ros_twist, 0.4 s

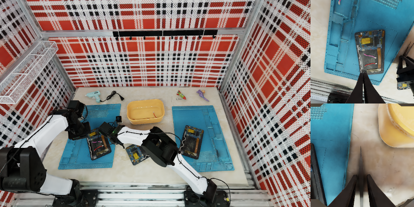R 337 136 14, 55 7 -83, 12 -99 0, 23. L 276 310 118, 15 6 -99, 34 -94 0, 0. Camera -135 -86 873, 65 2 -76, 1 -100 -2

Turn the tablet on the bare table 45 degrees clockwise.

right_twist: {linear: {x: -0.003, y: -0.013, z: 0.109}, angular: {x: 0.13, y: -0.07, z: 0.02}}
right_gripper: {position: 0.024}
left_twist: {linear: {x: -0.007, y: -0.019, z: -0.007}, angular: {x: -0.01, y: 0.00, z: 0.01}}
left_gripper: {position: 0.000}
